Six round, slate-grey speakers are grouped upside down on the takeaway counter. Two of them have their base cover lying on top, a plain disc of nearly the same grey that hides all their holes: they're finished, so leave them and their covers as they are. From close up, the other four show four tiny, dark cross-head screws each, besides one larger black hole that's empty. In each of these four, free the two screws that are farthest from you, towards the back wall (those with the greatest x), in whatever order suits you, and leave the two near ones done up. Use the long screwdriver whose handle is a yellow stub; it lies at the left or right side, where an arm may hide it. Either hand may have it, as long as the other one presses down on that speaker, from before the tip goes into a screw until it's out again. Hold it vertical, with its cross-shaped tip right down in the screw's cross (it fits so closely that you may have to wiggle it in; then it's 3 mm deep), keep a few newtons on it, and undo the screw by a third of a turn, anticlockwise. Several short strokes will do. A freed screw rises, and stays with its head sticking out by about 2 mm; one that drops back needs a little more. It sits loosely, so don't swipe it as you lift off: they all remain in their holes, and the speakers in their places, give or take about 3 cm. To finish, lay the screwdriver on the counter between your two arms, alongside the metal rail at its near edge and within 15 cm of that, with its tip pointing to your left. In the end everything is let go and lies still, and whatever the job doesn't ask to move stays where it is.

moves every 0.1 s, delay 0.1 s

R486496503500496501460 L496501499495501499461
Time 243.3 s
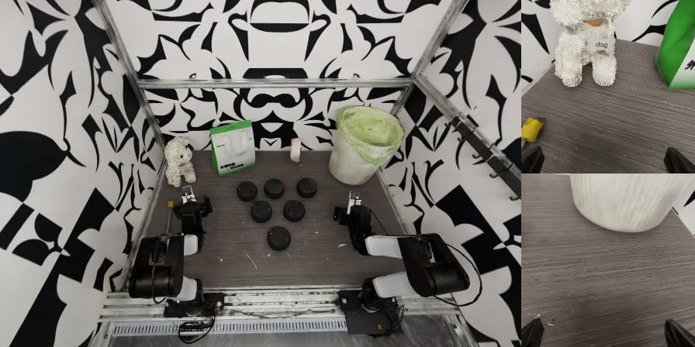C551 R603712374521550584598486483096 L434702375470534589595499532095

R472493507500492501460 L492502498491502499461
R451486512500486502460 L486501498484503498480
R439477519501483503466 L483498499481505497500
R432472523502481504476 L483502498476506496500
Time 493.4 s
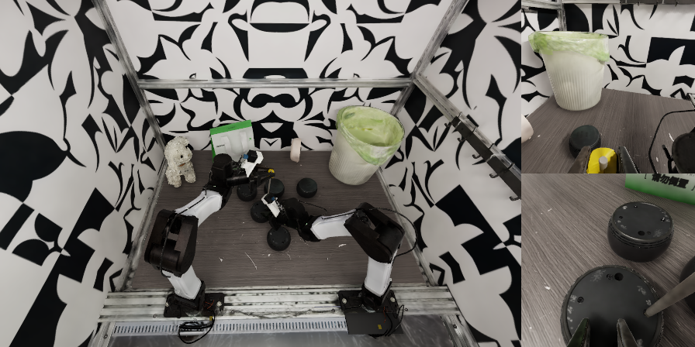C551 R508714368432552552561501579022 L518658375597505525525501403022

R506513490495498496500 L516516505487501511490
R506513490495497496500 L501512514486500504490
R506513490495498496500 L491509515487500499490
R505513490495498496500 L484506512490501496490
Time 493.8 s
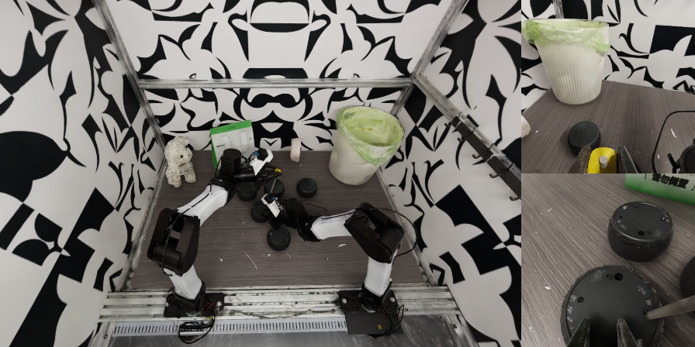C551 R508714368432552552561501579022 L521659378596512526526497404022

R506513490495498495500 L486506508492501496490
R506513490495497496500 L487506501496501497490
R506513490495498496500 L489507495500501498490
R505513490495497495500 L489507491503501498490
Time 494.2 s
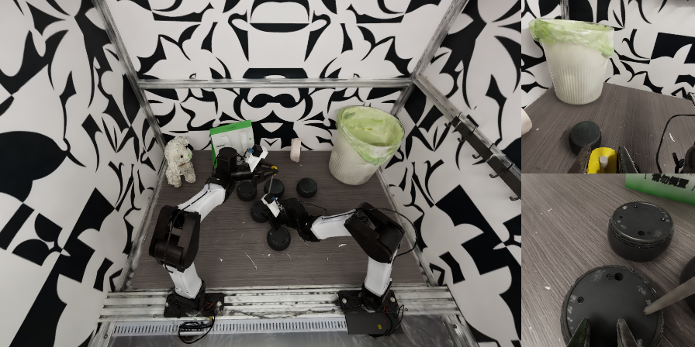C551 R508714368432552552561501579022 L518658380596509526526492404022

R506513490495498495500 L490507490503501499490
R506513490495498496500 L496505490503501501490
R506513490495498496500 L501503491503501503490
R506513490495498495500 L501503492502500503490
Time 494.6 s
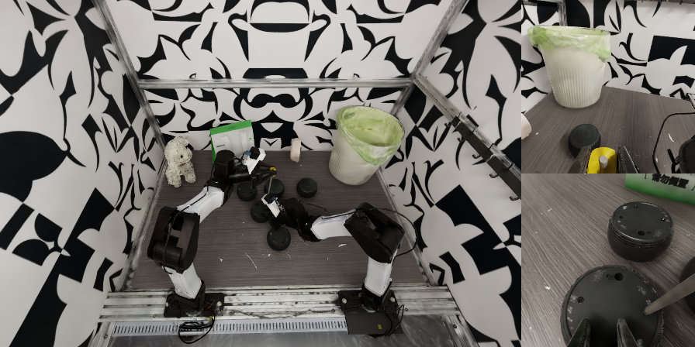C551 R508714368432552552561501579022 L517658378597506525525495403022

R506513490495497495500 L499503494502500503490
R506513490495498495500 L498503495
R506513490495498496500 L497503495
R506513490495498496500 L497503495
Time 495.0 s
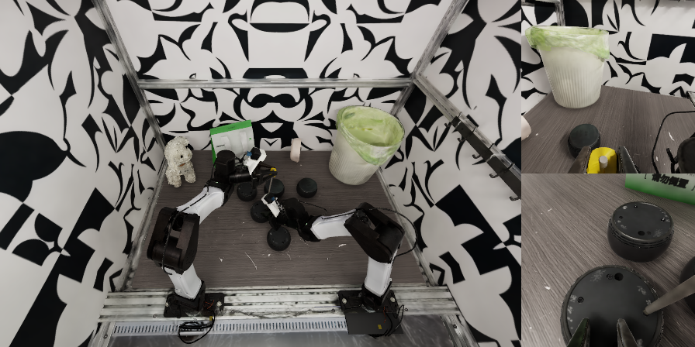C551 R508714368432552552561501579022 L518658378597507524524496403022

R506513490495498495500 L497503495
R506513490495498495500 L498503496
R506513490495498495500 L498503497
R506513490495498496500 L498503498
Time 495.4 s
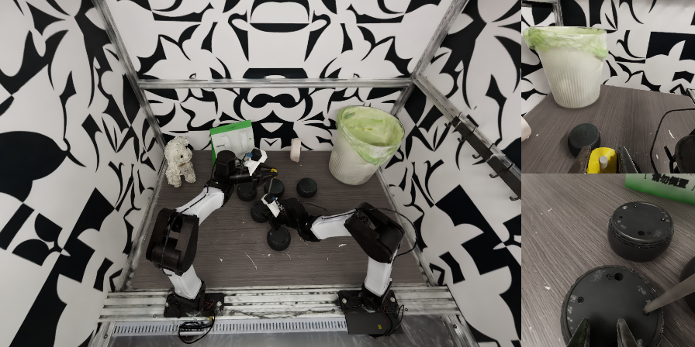C551 R508714368432552552561501579022 L518658376597508524524499403022

R506513490495498496500 L498503500
R506513490495498496500 L499503500
R506513490495498495500 L499503501
R506513490495498495500 L499503501
R506513490495498496500 L499503501
R506513490495498496500 L499503501
R506513490495497496500 L499503501
R506513490495498495500 L499503501
R506513490495498495500 L499503501
R506513490495498496500 L499503501
R506513490495498496500 L499502501
R506513490495498496500 L499502501
R506513490495498495500 L500503500
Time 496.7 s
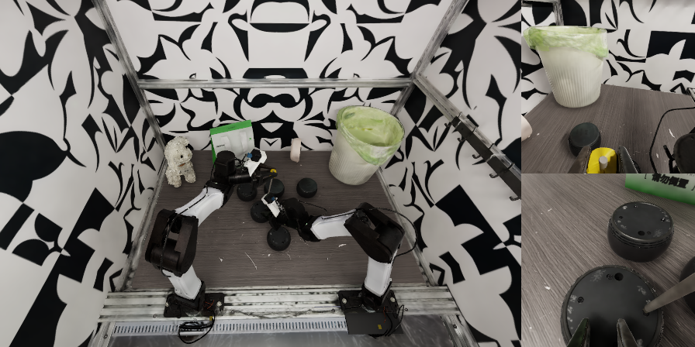C551 R508714368432552552561501579022 L518658376597508524524499403022

R506513490495498495500 L500503500
R506513490495498496500 L500502500
R506513490495498495500 L500503500
R506513490495498495500 L500502500
R506513490495498496500 L501492500503500499490
R506513490495498496500 L501482501508500498490
R506513490495498496500 L501472501512500497490
R506513490495498495500 L501462502516500496490
R505513490495497496500 L501462502516500496490
R506513490495498496500 L501462502516500496490
R506513490495498495500 L501462502516500496490
R506513490495498496500 L501463501516500496490
